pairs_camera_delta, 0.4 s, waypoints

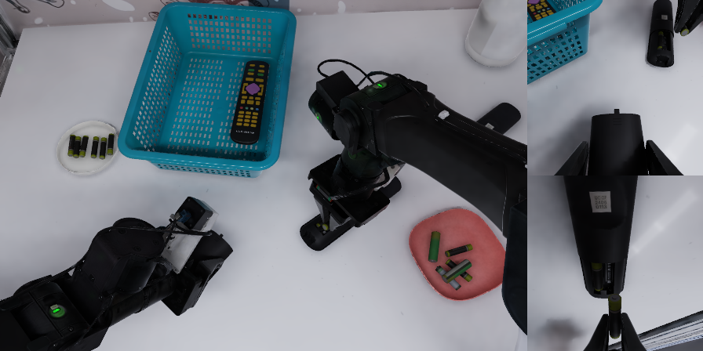R 105 69 703, -16 61 78, 62 67 -40, 9. L -89 114 670, 52 -17 84, 74 57 -35, 48. Camera 724, -3 -47 -88

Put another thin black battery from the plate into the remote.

R: position x=-1 y=+0 z=+16 rotation rx=+1.0 ry=+1.5 rz=+2.1 grip=-9 | L: position x=+0 y=+0 z=+0 rotation rx=+0.0 ry=+0.0 rz=+0.1 grip=-3
